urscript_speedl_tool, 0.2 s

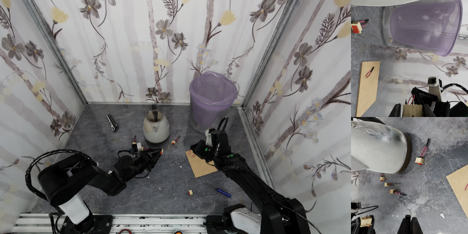R 100 708 415, -57 61 55, 67 74 -12, 5. L -64 721 398, 74 9 66, 1 -99 12, 21. Camera 864, 2 76 65, 100 -2 0

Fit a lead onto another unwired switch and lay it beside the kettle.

speedl(in_tool([0.009, -0.050, 0.147, 0.51, -0.09, 0.34]), a=5) # right
rq_move(255) # right
speedl(in_tool([0.010, 0.012, 0.017, -0.01, 0.01, 0.02]), a=5) # left
rq_move(255) # left
